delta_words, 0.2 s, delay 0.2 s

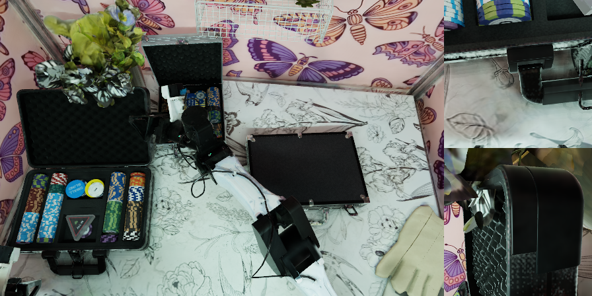R -211 648 389, -90 10 43, 35 74 57, 92. L -435 689 -9, 6 90 44, 100 -2 -9, 45. Camera 775, -1 91 42, 100 1 0

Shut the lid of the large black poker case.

R left 17 up 4 near 8 ccw 3 tipright 4 open 1 L left 1 up 6 near 4 tipaway 2 cw 8 tipleft 1 close 1
